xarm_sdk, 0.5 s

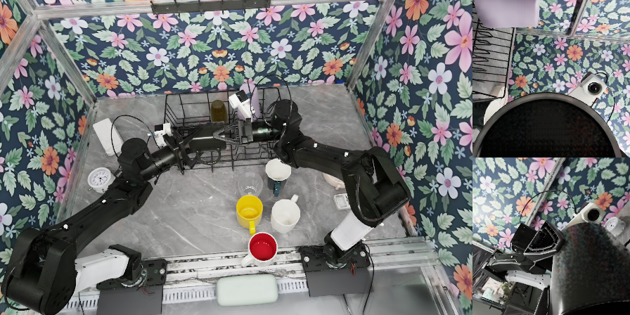R 283 19 298, -4 100 4, 50 5 -86, 7. L 299 72 265, 55 -84 -4, 9 1 100, 82. Camera -162 -8 885, 53 -3 -85, -8 -100 -2
right.set_servo_cartesian([283.0, 18.9, 297.8, -87.3, -30.2, 0.8])
right.set_gripper_position(63)
left.set_servo_cartesian([299.1, 72.2, 265.1, 92.4, 4.6, 33.4])
left.set_gripper_position(735)

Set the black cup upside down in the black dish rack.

right.set_servo_cartesian([281.2, 13.3, 297.7, -87.1, -30.4, 1.2])
right.set_gripper_position(325)
left.set_servo_cartesian([296.7, 74.3, 263.2, 92.9, 4.5, 33.0])
left.set_gripper_position(368)
